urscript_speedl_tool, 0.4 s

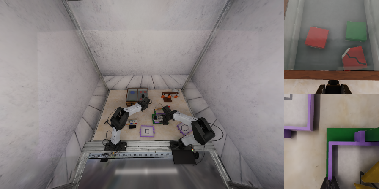R 192 859 335, -40 92 2, 0 -2 100, 4. L 7 805 541, -1 73 68, 100 1 1, 20. Camera 902, 0 76 65, 100 0 0

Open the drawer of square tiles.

speedl(in_tool([0.001, 0.003, 0.003, 0.03, -0.01, 0.00]), a=5) # right
rq_move(195) # right
speedl(in_tool([0.000, 0.000, 0.000, 0.00, 0.00, 0.00]), a=5) # left
rq_move(226) # left
